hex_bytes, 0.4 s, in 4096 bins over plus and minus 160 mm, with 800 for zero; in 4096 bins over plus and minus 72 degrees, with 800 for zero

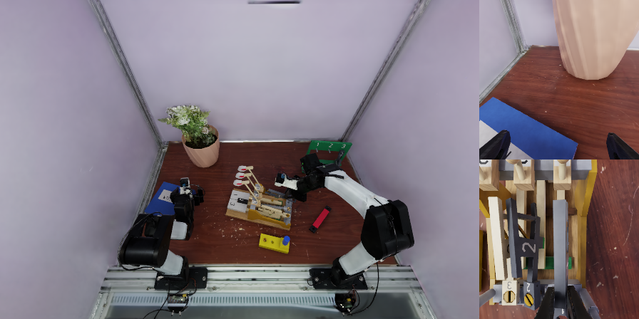R 202 763 429, -51 86 10, 24 2 97, 10. L -257 789 482, -18 28 94, 98 8 17, 86. Camera 884, -1 77 64, 100 1 0

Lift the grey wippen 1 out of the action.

82585D3B88B681F7E7FFF800800800800800800000
